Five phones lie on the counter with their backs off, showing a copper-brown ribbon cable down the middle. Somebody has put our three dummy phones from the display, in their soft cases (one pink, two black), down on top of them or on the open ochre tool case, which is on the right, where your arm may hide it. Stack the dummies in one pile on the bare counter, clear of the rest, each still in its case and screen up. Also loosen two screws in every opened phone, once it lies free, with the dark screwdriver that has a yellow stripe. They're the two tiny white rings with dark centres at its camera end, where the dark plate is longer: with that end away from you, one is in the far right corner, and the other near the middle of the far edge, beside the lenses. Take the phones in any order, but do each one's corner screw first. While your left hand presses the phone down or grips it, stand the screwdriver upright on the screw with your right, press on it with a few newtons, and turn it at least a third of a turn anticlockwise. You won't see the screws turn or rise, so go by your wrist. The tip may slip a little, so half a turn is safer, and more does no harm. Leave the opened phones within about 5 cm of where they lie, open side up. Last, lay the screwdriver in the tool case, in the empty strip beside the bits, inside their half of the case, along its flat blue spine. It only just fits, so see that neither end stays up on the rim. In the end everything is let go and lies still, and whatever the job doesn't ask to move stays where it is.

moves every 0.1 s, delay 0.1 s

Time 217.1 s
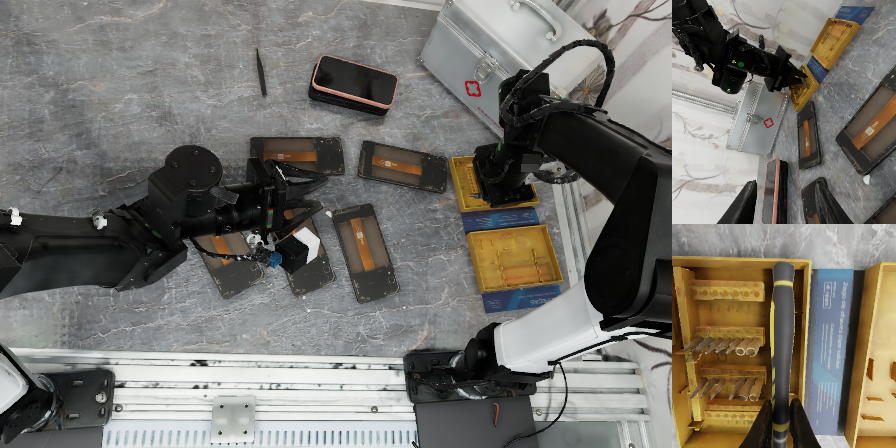C568 R599675328521598503517500402012 L522648312592520533497589454043

R506500500500503500490
R506500500500503500490
R506499501500504500490
R506499501500504500490
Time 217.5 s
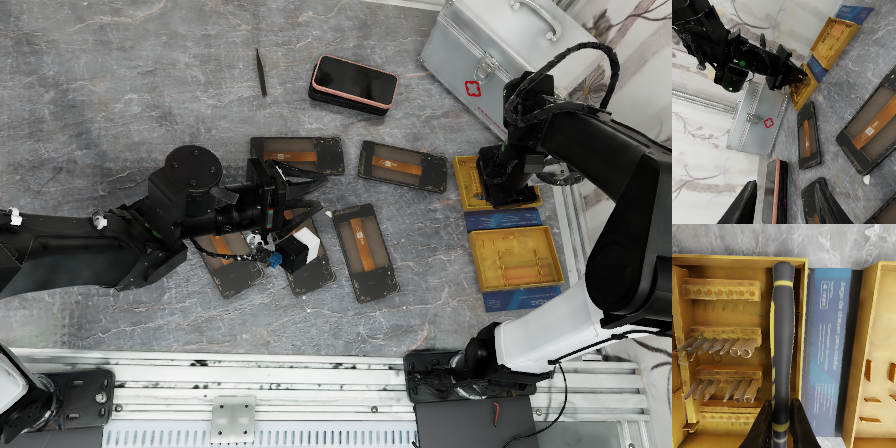C568 R600676327521598502515499401012 L522648312592520533497589454043

R504498501501503500490
R503498502
R502498502
R501498502
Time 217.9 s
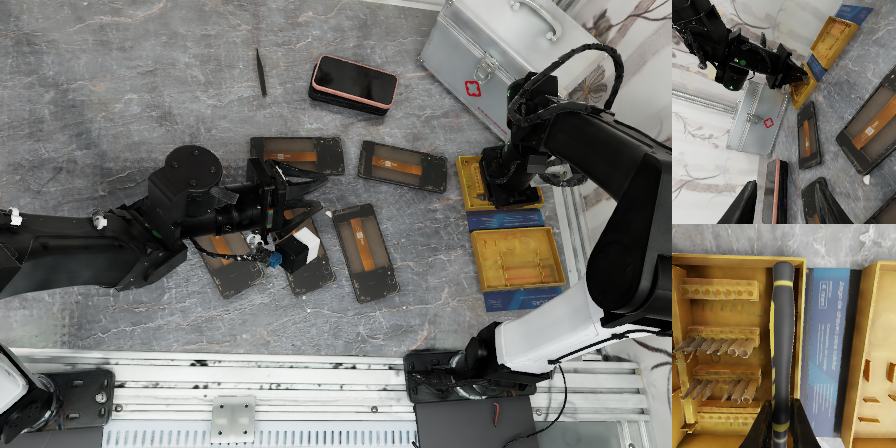C568 R601676327521598502514499401012 L522648312592520533497589454043

R501498502
R501498502
R501498502
R501498502
R501498502
R500498502
R500498502
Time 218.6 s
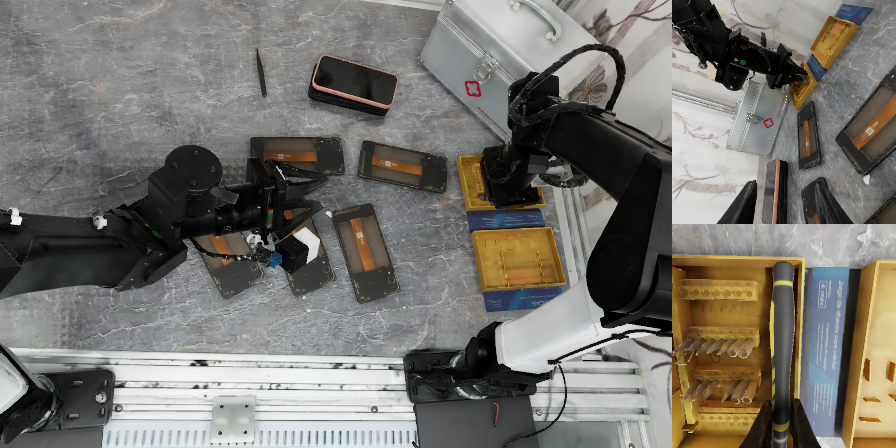C568 R601676327521598502512499401012 L522648312592520533497589454043

R500499501
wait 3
R500500498
R500500496
R501500494
R501500492
R501500490
R501500488
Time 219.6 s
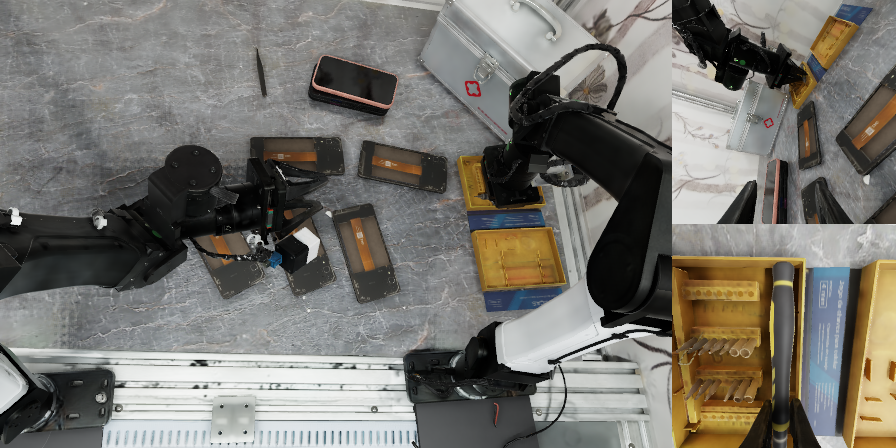C568 R602675327521598502511500401012 L522648312592520533497589454043

R501499490
R500499492
R500499494
R500499495
